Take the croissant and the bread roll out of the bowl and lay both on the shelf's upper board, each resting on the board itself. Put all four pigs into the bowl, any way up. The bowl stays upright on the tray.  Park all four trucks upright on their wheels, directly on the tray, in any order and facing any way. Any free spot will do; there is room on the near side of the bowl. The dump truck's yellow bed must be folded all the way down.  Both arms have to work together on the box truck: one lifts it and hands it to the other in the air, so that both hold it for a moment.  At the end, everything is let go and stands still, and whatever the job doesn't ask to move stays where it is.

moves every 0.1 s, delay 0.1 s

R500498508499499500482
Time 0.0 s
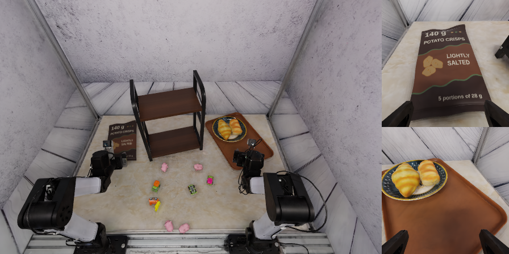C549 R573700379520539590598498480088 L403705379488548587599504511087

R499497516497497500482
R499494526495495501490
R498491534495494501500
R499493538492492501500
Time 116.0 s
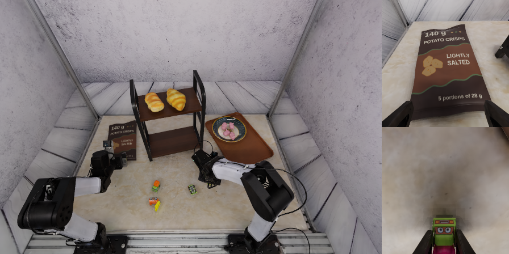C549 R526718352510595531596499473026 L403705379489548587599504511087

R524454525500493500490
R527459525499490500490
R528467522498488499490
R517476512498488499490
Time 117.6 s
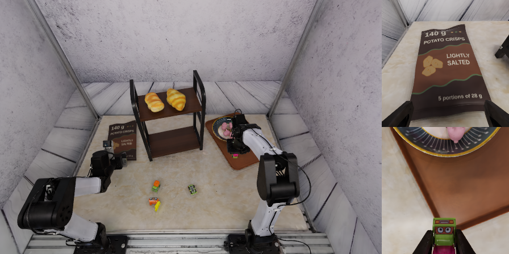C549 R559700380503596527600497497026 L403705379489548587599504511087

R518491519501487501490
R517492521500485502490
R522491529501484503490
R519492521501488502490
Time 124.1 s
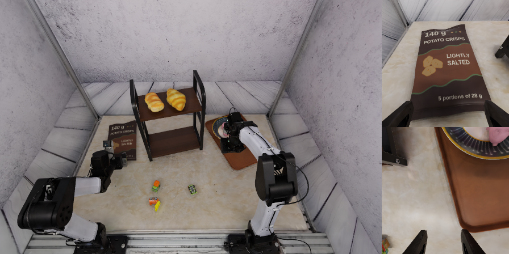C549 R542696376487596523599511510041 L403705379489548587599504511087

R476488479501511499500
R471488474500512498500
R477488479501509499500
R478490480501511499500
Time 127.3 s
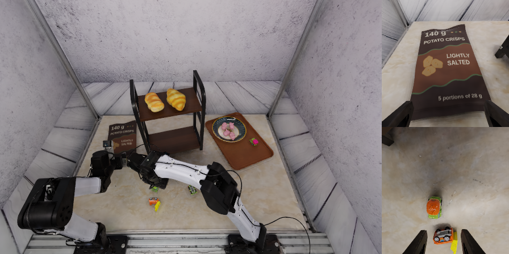C549 R464703340497597524594510468041 L403705379489548587599504511087

R492502498504505497500
R495503501504504497500
R497505502504504497500
R498505502505503497500
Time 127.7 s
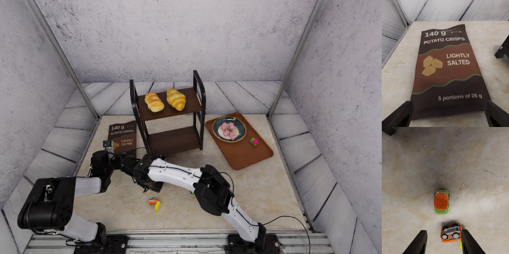C549 R459705338498597523594510466041 L403705379489548587599504511087

R498504503505503498500
R497503503505503498500
R495503502505503499500
R495502503505502499500
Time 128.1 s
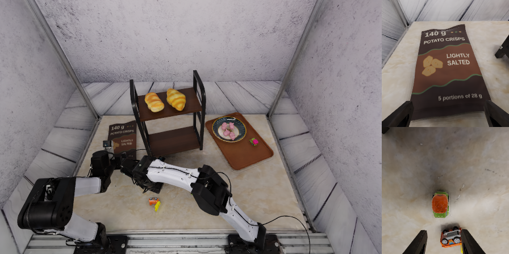C549 R459708338500597523593509464041 L403705379489548587599504511087

R496499503505502499500
R496496503506502500500
R497495503506502500500
R498496503505501499500
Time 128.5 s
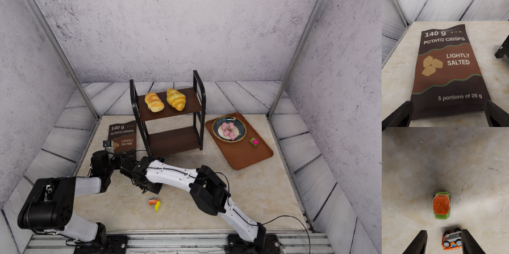C549 R458709338500597523593509464041 L403705379489548587599504511087

R499496503505501499500
R499496502504501499500
R500498502503501499500
R501499501
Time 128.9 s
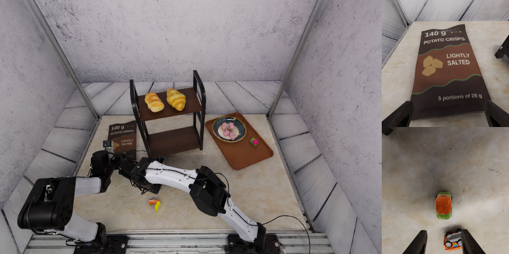C549 R458708338500596526593510464041 L403705379489548587599504511087

hold
hold
hold
hold
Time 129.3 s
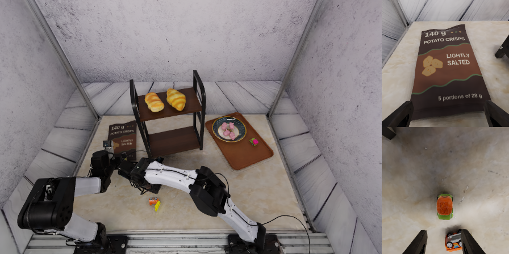C549 R458707339500596528592510463041 L403705379489548587599504511087

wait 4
R501510503499500499513
R502517505499500499513
R501519506499500500508
R500521506
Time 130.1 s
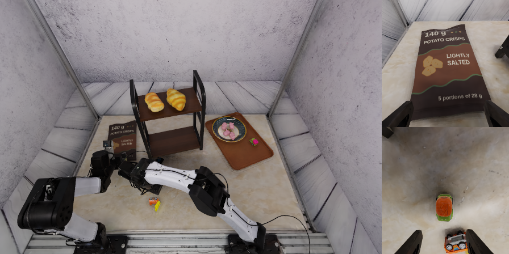C549 R458709338501596527593509463053 L403705379489548587599504511087

R499517508
R498515509
R499511508
R499510507
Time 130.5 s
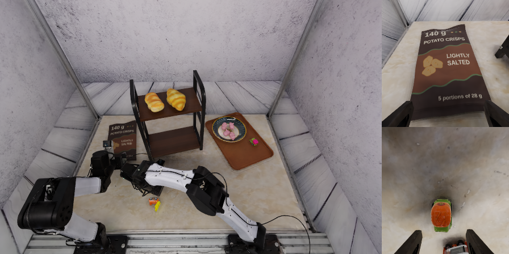C549 R458714339502596527592509463054 L403705379489548587599504511087

R499511506
R499512506
R500514506
R500513506
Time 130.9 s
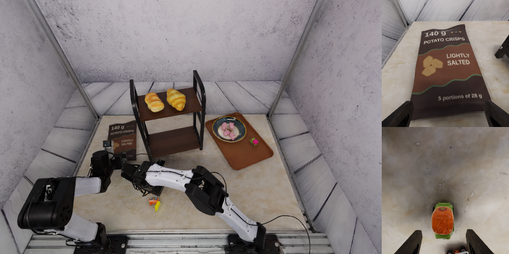C549 R458716340501596528592510463054 L403705379489548587599504511087

R500509506
R500506505
R500504504
R501504503
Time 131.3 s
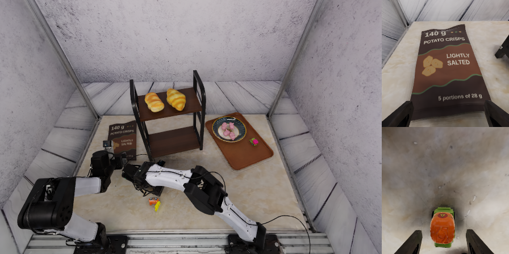C549 R458718341501596528592510463054 L403705379489548587599504511087

R501504503
R501504503
R500503503
R500502501
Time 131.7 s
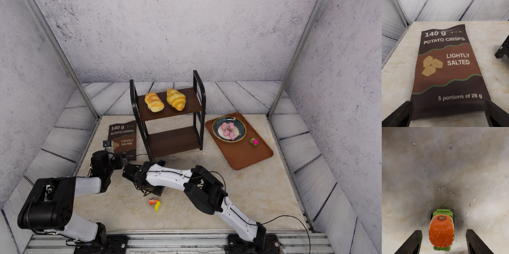C549 R458719341501596528592509463054 L403705379489548587599504511087

hold
hold
hold
hold
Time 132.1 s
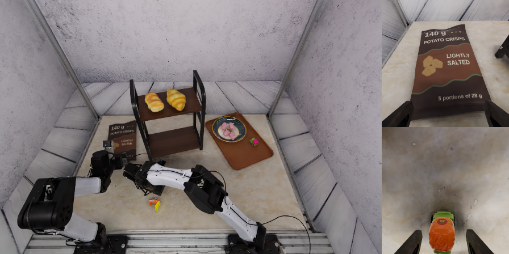C549 R458719342501596527592510463054 L403705379489548587599504511087

hold
R500500500500500499465
R500501500500500499465
R499501501500500500481
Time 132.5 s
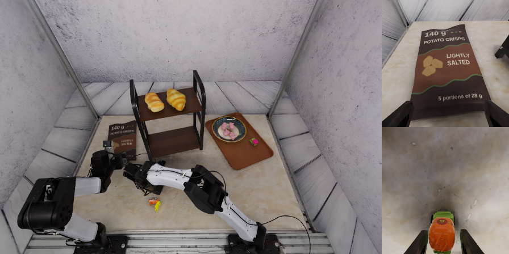C549 R458720342500596527592510463027 L403705379489548587599504511087

R500500500500500500493
R500500500500500500493
R500500500500500500493
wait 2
R501488501500499499490 L511498493498504501493
R503476501 L522496487497507502493
R516470505500498499490 L532494480495511502489
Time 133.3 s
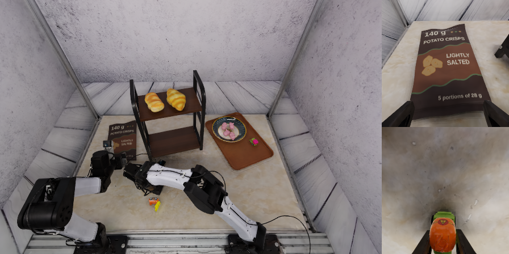C549 R458719342501596527593509464027 L404704379489549587599504510083

R527468510500497499490 L536496476493513503493
R533468511501497500490 L529502476492511504500
R537465514501496501490 L529507475489511505500
R536466514501494502490 L530510473488511506500
